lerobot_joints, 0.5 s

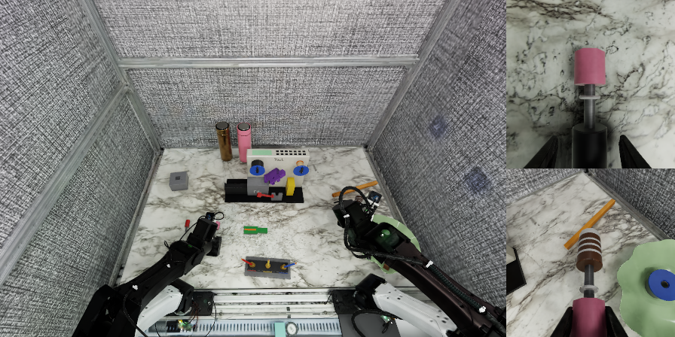R joints 32 50 42 -50 42 54, 237 -292 184, 69 -36 -62, -53 -84 -10, 27. L joints -25 58 17 -21 -8 -15, 212 232 24, 50 -8 -86, -16 -99 0, 55. Camera -118 64 887, 63 0 -78, -1 -100 -1
{"right_j1.pos": 32.1, "right_j2.pos": 50.1, "right_j3.pos": 42.1, "right_j4.pos": -49.8, "right_j5.pos": 42.2, "right_j6.pos": 54.4, "right_grip.pos": 29, "left_j1.pos": -25.5, "left_j2.pos": 57.9, "left_j3.pos": 17.4, "left_j4.pos": -20.6, "left_j5.pos": -8.3, "left_j6.pos": -14.7, "left_grip.pos": 60}

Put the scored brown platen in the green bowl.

{"right_j1.pos": 13.7, "right_j2.pos": 40.7, "right_j3.pos": 39.9, "right_j4.pos": -56.8, "right_j5.pos": 31.8, "right_j6.pos": 44.4, "right_grip.pos": 0, "left_j1.pos": -25.3, "left_j2.pos": 58.7, "left_j3.pos": 16.2, "left_j4.pos": -19.0, "left_j5.pos": -8.0, "left_j6.pos": -14.6, "left_grip.pos": 60}
